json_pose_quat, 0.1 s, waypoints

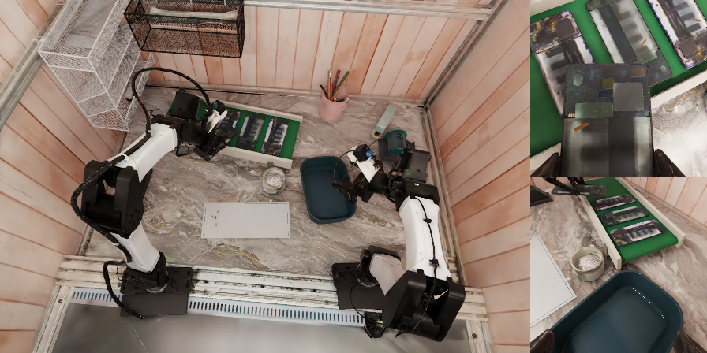R 247 -238 186, 55 67 -51, 77 -64 -2, 92. L 411 144 128, 39 -37 -84, -66 -75 3, 70. Camera -151 0 942, 46 -2 -89, -3 -100 0
{"right": {"position": [0.247, -0.238, 0.186], "rotation": [0.218, -0.789, -0.363, -0.446], "gripper": 0.092}, "left": {"position": [0.411, 0.144, 0.128], "rotation": [0.111, 0.899, -0.335, 0.260], "gripper": 0.070}}

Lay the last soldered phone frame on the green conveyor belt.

{"right": {"position": [0.248, -0.238, 0.186], "rotation": [0.212, -0.789, -0.365, -0.447], "gripper": 0.093}, "left": {"position": [0.458, 0.162, 0.144], "rotation": [0.084, 0.915, -0.271, 0.288], "gripper": 0.057}}
